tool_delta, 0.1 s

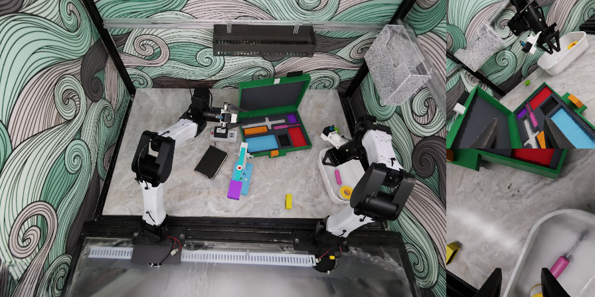R 413 843 436, -27 95 13, 88 19 44, 41. L 77 725 562, 99 8 -6, -10 67 -73, 45. Camera 956, -1 86 51, 100 1 0

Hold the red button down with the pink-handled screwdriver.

R483527490486506513501 L500500500500500500501
